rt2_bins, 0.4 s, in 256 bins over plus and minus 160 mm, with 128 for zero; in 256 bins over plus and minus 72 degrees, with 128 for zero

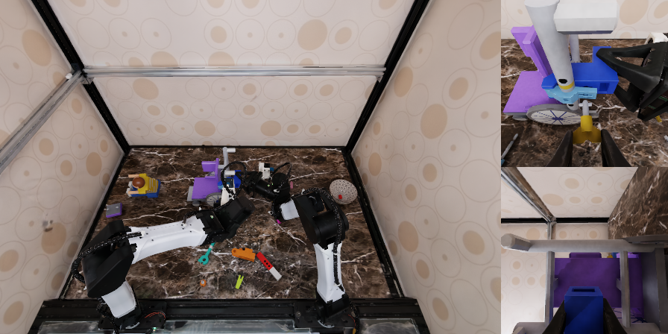R 449 -20 151, 50 86 0, 0 0 -100, 30. L 341 6 157, 87 1 -50, 1 -100 0, 27. Camera -109 -58 888, 64 -1 -77, 0 -100 1

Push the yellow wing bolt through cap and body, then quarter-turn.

0 128 128 128 128 128 128 191 133 130 129 129 127 122 197
